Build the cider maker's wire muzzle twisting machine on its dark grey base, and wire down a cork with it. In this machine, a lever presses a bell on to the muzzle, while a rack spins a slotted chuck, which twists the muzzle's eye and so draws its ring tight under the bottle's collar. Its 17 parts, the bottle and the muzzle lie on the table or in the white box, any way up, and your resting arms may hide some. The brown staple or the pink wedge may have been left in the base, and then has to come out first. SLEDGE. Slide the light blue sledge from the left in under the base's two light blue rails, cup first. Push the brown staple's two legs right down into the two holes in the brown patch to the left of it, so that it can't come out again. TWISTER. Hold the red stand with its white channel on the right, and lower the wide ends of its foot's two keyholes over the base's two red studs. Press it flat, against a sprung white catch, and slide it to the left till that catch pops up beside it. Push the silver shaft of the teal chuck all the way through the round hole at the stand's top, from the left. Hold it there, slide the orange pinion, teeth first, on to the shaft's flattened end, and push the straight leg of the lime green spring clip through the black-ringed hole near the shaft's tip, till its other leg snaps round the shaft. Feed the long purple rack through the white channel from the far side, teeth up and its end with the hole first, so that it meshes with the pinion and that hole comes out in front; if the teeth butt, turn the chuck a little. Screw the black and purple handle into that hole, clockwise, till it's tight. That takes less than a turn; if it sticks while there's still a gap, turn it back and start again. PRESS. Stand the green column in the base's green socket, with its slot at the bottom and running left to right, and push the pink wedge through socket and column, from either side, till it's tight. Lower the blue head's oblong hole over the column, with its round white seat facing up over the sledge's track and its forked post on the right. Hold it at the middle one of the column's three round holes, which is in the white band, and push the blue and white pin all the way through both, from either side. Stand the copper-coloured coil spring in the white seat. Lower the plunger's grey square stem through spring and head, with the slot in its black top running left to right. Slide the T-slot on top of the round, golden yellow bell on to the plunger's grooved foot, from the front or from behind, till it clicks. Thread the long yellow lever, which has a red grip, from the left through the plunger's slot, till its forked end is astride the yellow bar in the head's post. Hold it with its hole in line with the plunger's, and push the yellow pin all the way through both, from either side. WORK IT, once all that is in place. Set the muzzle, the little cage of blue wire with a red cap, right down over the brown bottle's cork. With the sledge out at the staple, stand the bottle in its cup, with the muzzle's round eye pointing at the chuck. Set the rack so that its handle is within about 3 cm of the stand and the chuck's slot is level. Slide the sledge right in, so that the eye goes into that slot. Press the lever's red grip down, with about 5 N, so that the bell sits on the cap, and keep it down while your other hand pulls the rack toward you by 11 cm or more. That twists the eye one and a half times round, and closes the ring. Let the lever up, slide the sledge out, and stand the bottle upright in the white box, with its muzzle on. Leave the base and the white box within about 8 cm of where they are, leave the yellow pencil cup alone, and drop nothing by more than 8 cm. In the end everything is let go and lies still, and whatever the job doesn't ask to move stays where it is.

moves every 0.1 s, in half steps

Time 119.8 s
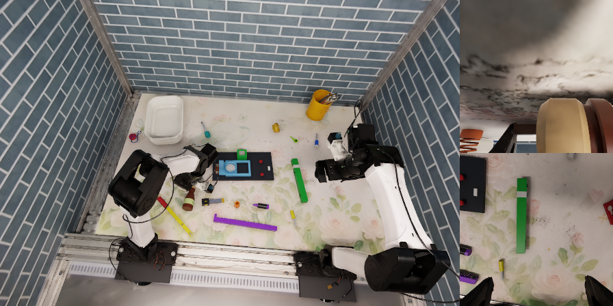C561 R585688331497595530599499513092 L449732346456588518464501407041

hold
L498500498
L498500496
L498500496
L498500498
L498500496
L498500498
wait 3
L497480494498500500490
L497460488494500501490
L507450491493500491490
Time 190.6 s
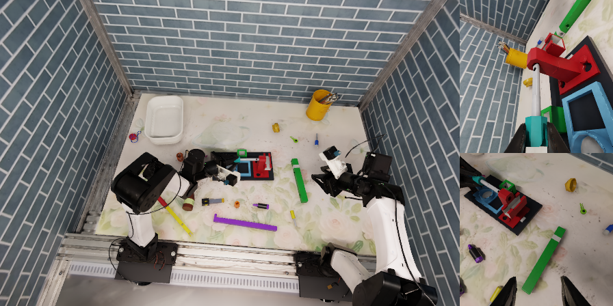C561 R575690334455567559580501560045 L507709358586524545501588453022

L506500501
L508502503
L506500503
L504500504
hold
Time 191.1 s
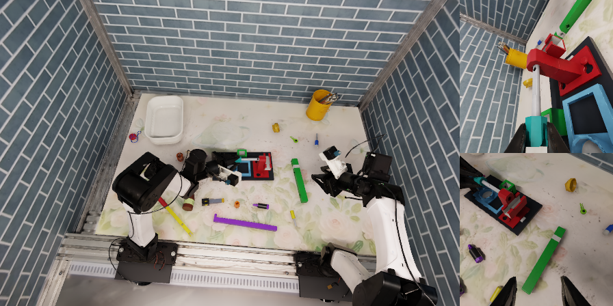C561 R575690334455567559580501560045 L508709358586524545501588453022

hold
L508502503
L516502505498496500490
L522502504
L524502504
L524502504
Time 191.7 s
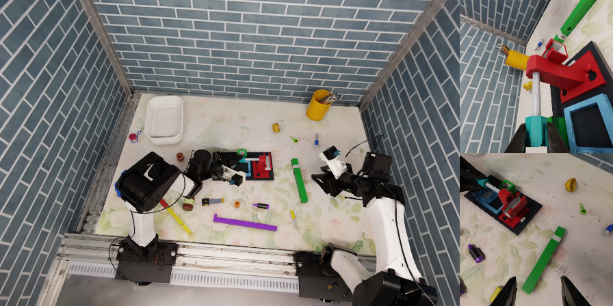C561 R575690334455567559580501560045 L513709358586523545501588453022

L525502506
L524502504
L524504504
L524504504
L526502504
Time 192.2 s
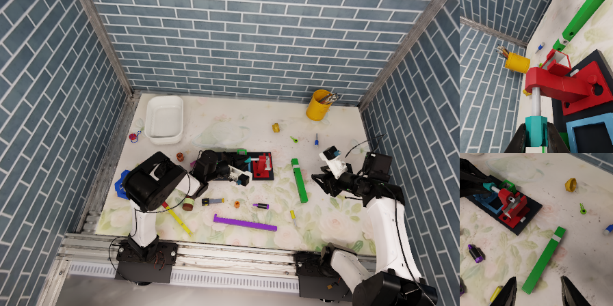C561 R575690334455567559580501560045 L518709358586523546501588453022

L526502504
L526502504
L516504505
L514504505
L512502503498500502490
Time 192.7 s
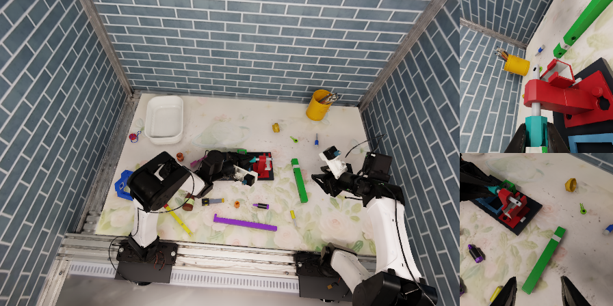C561 R575690334455567559580501560045 L523709359586523546501588453022

L516502503
L518502500
L520500500500502500490
L520500498
L514500499
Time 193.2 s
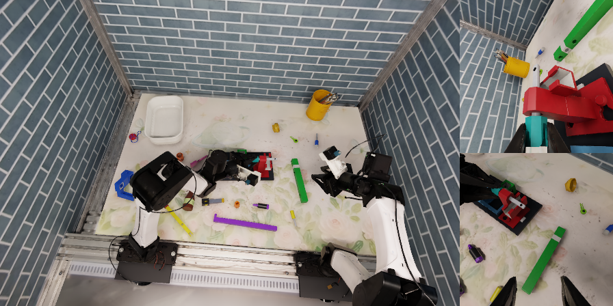C561 R575690334455567559580501560045 L525709359586523546501588453022

L508500499
L508500499
L506500499
L506500499
L506500499
L506500499
L504500500
L504500500
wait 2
R475512492500512500500 L506498499
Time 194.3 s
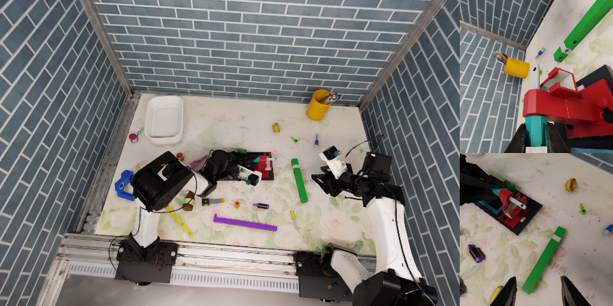C561 R575690334455567559580501560045 L526709359586523545501588453022

R448522484500522500500 L506498499
R449522486500524500500 L506498499
R455516492502526500500 L506498499
R462516499504526500500 L506498499
R459520495504522500500 L504498500
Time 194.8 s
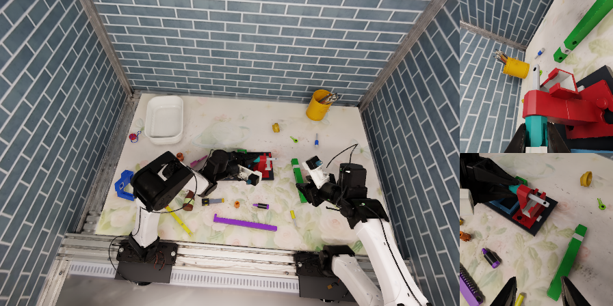C561 R561696327457568560582502557045 L526709359586524545501588453022

R453520490504520500500 L504498500
R451512496508520499500 L504498500
R464506503508518501500 L506498499
R464508503508520501500 L504498500
R460506503510524503500 L504498500
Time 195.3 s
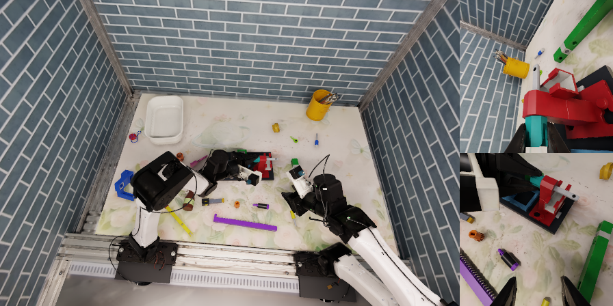C561 R549701321459569560583502555045 L526709359586524545501588453022

R464502505510518503500 L504498500
R460502503510520505500 L506498499
R457502508511524507500 L504498500
R452502504511518507500 L504498500
R450510500509516507500 L504498500
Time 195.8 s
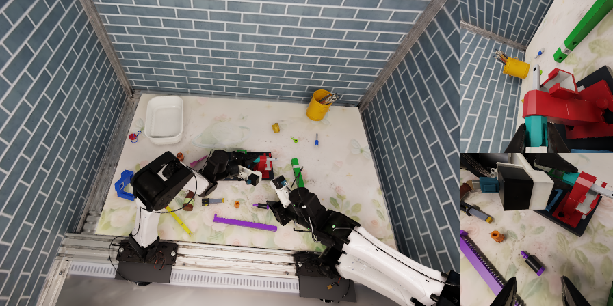C561 R538705316459569559583502556045 L526709359586524545501588453022

R452510502509518507500 L504498500
R448508499509516507500 L506498499
R441510495509514507500 L504498500
R439514495509516507500 L504498500
R450506500509516509500 L504498500
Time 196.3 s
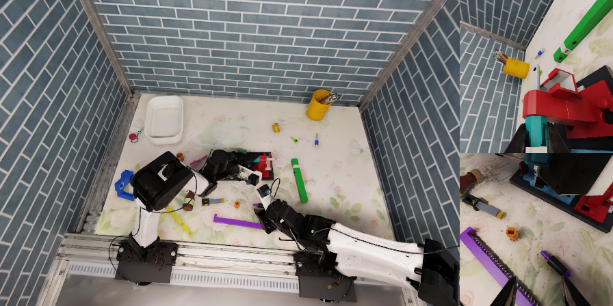C561 R527712310461571558583501555045 L526709359586524545501588453022

R451506508509518509500 L504498500
R451502514511518509500 L504498500
R447502515511516509500 L506498499
R447494515511514511500 L504498500
R460478520511514513500 L504498500
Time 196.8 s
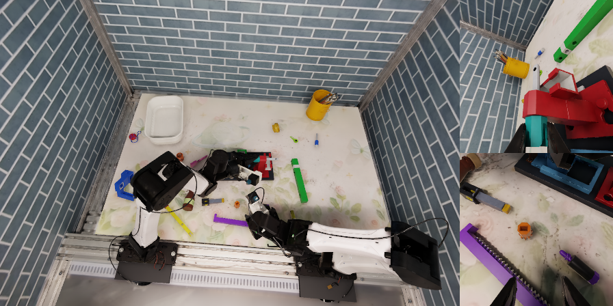C561 R520719307465573559586499552045 L526709359586524545501588453022

R462478525511512511493 L504498500
R466480525511510509493 L506498499
R466486525509510507500 L506498499
R470488523508508505500 L504498500
R470486523509508507500 L504498500
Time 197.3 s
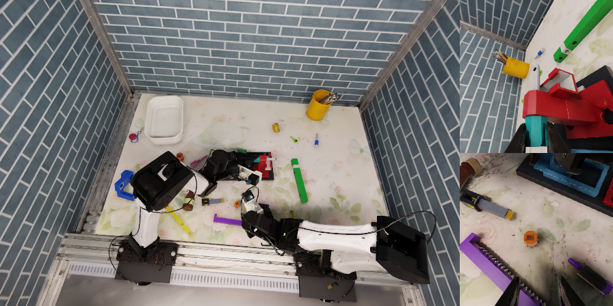C561 R516720309467573560587500549039 L526709359586524545501588453022

R472488521510508505500 L504498500
R472488521510508505500 L504498500
R474486520510506505500 L504498500
R478482520511506507500 L504498500
R483480517511506507500 L504498500
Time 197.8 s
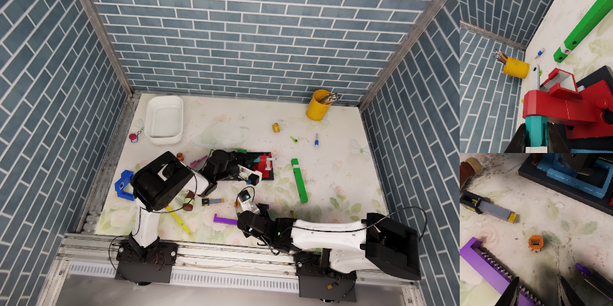C561 R514721309467573560587499548039 L526709359586524545501588453022

R485480517508506505500 L506498499
R487480517508506505500 L504498500
R487480517508506505500 L504498500
R491486513508504503500 L504498500
R495492508506504501500 L504498500
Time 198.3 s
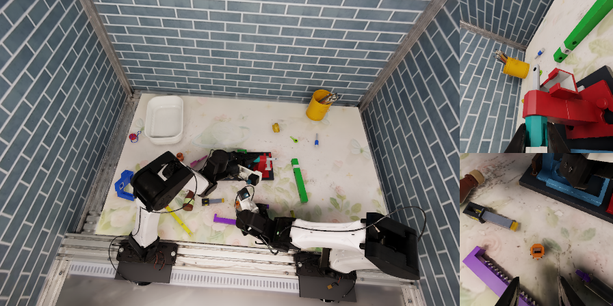C561 R512719311467571563588500547039 L526709359586524545501588453022

R496496504 L504498500
R498496502 L504498500
L504498500
L504498500
L506498499
L504498500
R491508509500496504500 L504498500
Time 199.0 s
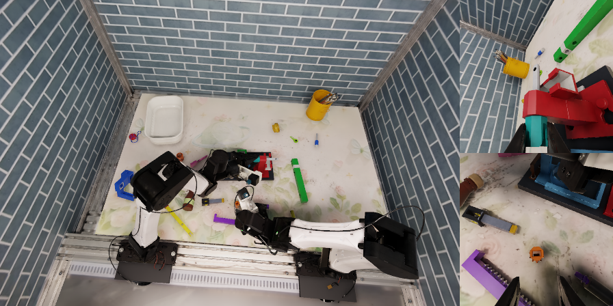C561 R512719312468569564589499546039 L526709359586524545501588453022

R482514520501492506500 L504498500
R480524524501490506500 L504498500
R488532521498490500500 L504498500
R495526510498492500500 L504498500
R497526506498492498500 L504498500
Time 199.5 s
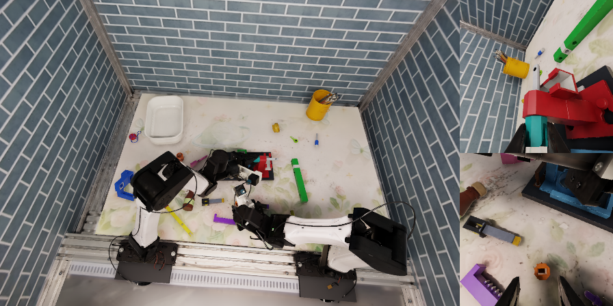C561 R508721316464567565588502547039 L526709359586524545501588453022

R499528506498492498500 L504498500
R501532508498494496500 L504498500
R505534506495494494500 L504498500
R506532505495496494500 L504498500
R508532505495496494500 L504498500
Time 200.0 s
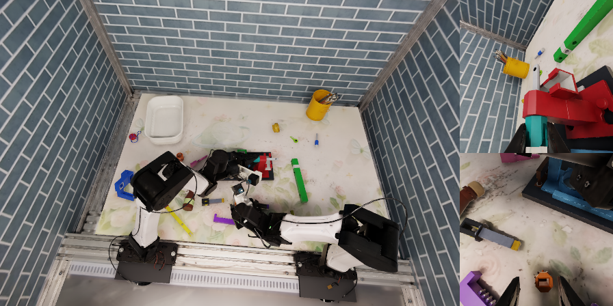C561 R507724318464567564588502548039 L526709359586524545501588453022

R508528503495496494500 L504498500
R508524501495496494500 L504498500
R508518497495496494500 L504498500
R508516497498496496484 L504498500
R508516497498496496484 L504498500
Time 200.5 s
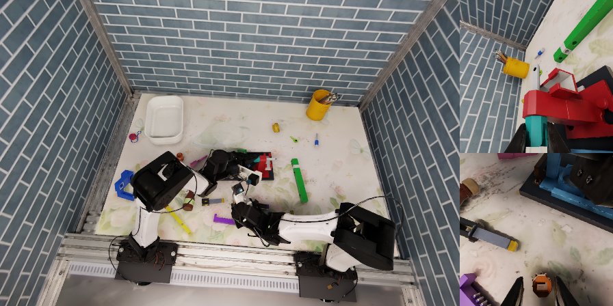C561 R507725319464568564588501548027 L526709359586524545501588453022

R508516497498496496492 L504498500
R508516495495496494500 L504498500
R508514495496496496500 L504498500
R506510495 L504498500
R506508495498498498486 L504498500
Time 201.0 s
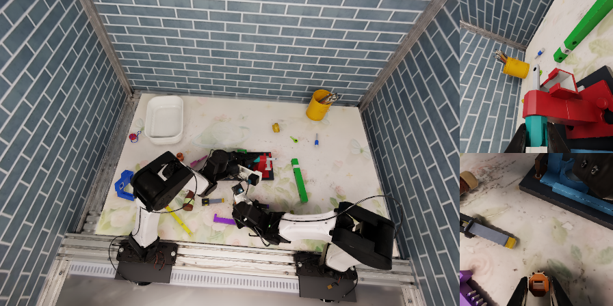C561 R508727318464569562587501549020 L526709359586524545501588453022

R502502498500500498486 L504498500
R500498500500500500492 L504498500
R500498500500500500492 L504498500
R500498500500500500492 L504498500
L504498500
L504498500
L504498500
L504498500
L504498500
L504498500
L504498500
L504498500
L504498500
L504498500
L504498500
L504498500
L504498500
L504498500
L504498500
R511480493497502494490 L504498500
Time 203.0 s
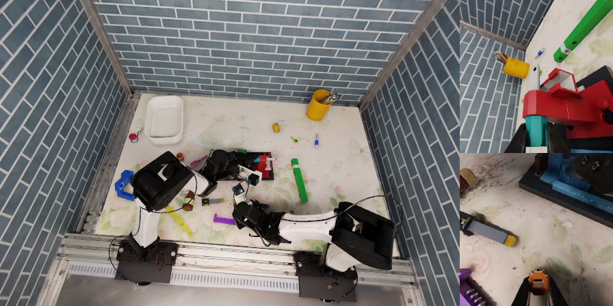C561 R509727318464570562587500550017 L526709359586524545501588453022

R523460486495502486490 L504498500
R539440468495504490490 L504498500
R548428456498506496490 L504498500
R561442442498508496490 L504498500
R569460438495510494490 L504498500
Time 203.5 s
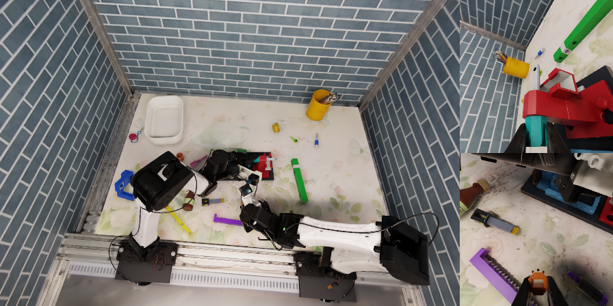C561 R514713311464571561587501550017 L526709359586524545501588453022

R566486450495512490490 L504498500
R572492452495512488490 L504498500
R574488451497510488490 L504498500
R561490463499508492490 L504498500
R567486468497508494490 L504498500
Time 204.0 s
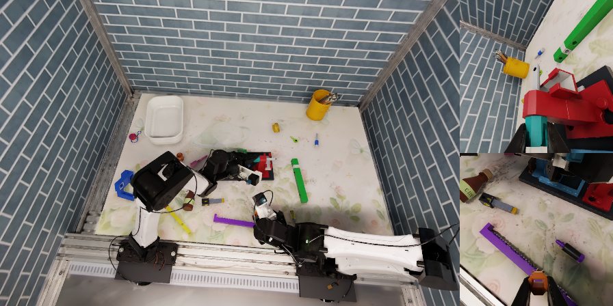C561 R524707301465573559587502549017 L526709359586524545501588453022

R576490469493508493490 L506498499
R562496477495506492490 L504498500
R569494484492504495490 L504498500
R577496489487502493490 L504498500
R587494503484500499490 L504498500
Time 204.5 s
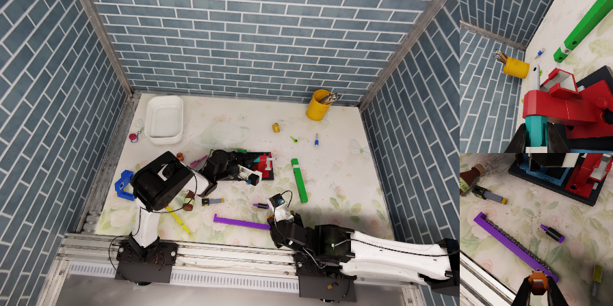C561 R536702298465575557588506546017 L526709359586524545501588453022

R588494514484498503490 L504498500
R576502523484496501490 L504498500
R560510521486492499490 L504498500
R544512520486488501490 L504498500
R534506519488488505490 L504498500
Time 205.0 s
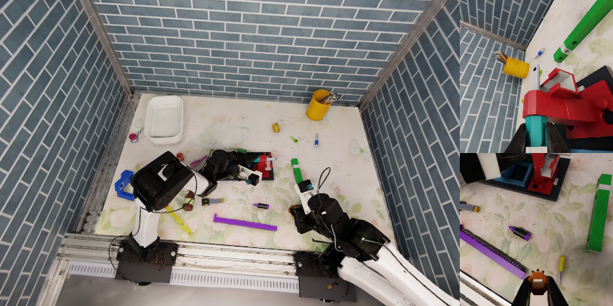C561 R555700306469577555593513534017 L526709359586524545501588453022

R526502524489492509490 L504498500
R520498526489494513490 L504498500
R517494533487500515490 L504498500
R516488541488504519490 L504498500
R512486547486510521490 L504498500
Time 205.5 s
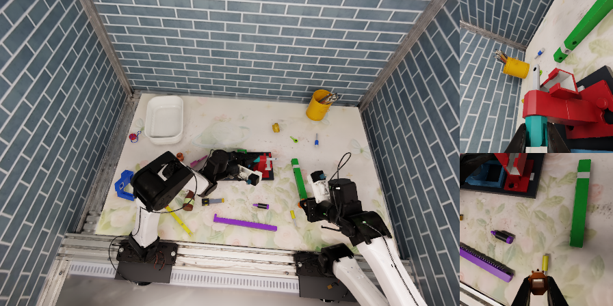C561 R564702311470582549595522521017 L526709359586524545501588453022

R510486549484516525490 L504498500
R506488552482520528490 L504498500
R505488556481524530490 L504498500
R501488560479528532490 L504498500
R499490562479532532490 L504498500
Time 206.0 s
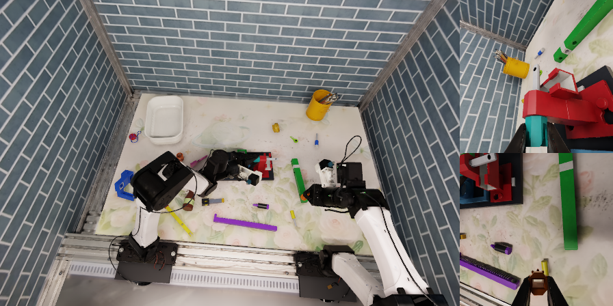C561 R568704319467587538593536498017 L526709359586524545501588453022

R497490560479534534490 L504498500
R495490559479536534490 L504498500
R491490557477538534490 L504498500
R489494557475538534490 L504498500
R487496553475538534490 L504498500
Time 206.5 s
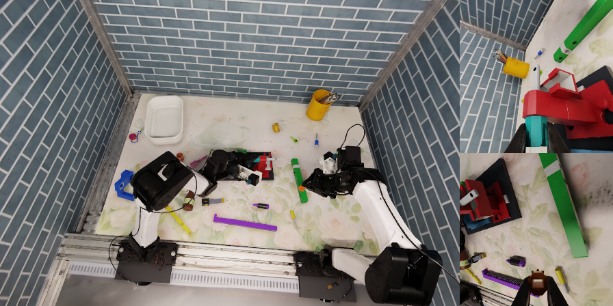C561 R568705327460587529583548470017 L526709359586524545501588453022

R487496553475538534490 L506498499
R484498552473538534490 L504498500
R485498554473540534490 L504498500
R485498554473540534490 L504498500
R484498552471540535490 L504498500
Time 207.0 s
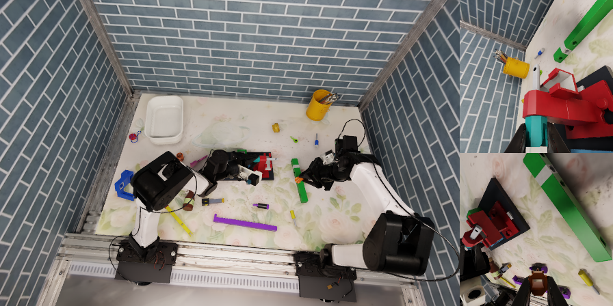C561 R566707335452585523564552443017 L526709359586524545501588453022

R484498552471538535490 L504498500
R486500551471538535490 L504498500
R486502549471538537490 L504498500
R486502549469540537490 L504498500
R484500552469538535490 L504498500
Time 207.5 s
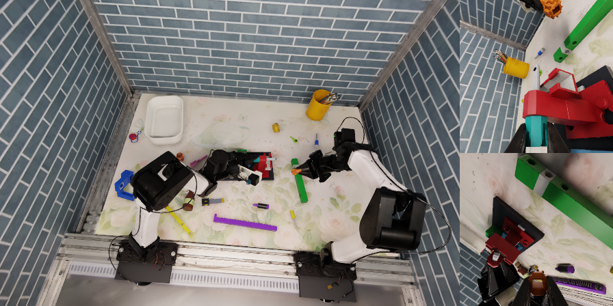C561 R564708343443580520539548421017 L526709359586524545501588453022

R484500552469538535490 L504498500
R486502549471536535490 L504498500
R488504545471536533490 L504498500
R488504541475532530490 L504498500
R488502541476528526490 L504498500
